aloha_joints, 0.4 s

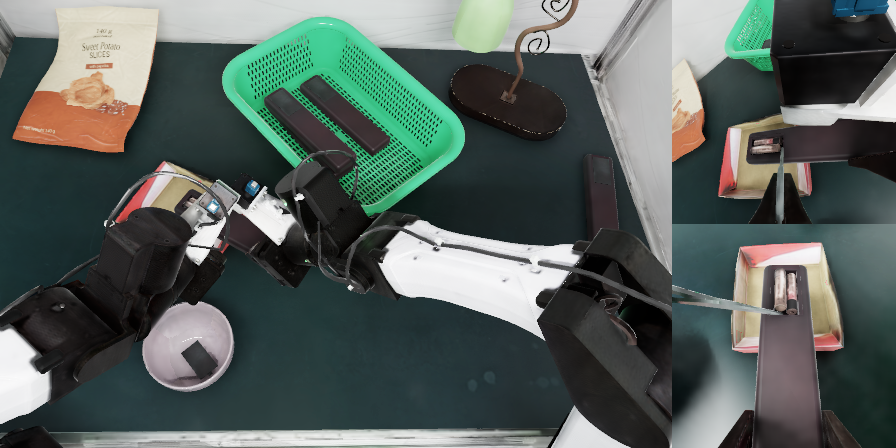R joints 48 107 64 -3 -8 -8, 307 71 77, 36 60 -72, 86 -51 0, 46. L joints -40 63 33 -8 -21 14, 291 146 146, 79 -19 -58, -47 -79 -40, 4. Camera -7 6 728, 47 -5 -88, -1 -100 5
[-0.694, 1.102, 0.584, -0.139, -0.363, 0.242, 0.04, 0.834, 1.866, 1.118, -0.048, -0.139, -0.140, 0.52]

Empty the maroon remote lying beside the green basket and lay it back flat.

[-0.534, 1.132, 0.727, -0.339, -0.145, 0.156, 0.00, 0.834, 1.864, 1.108, -0.025, -0.151, -0.146, 0.01]
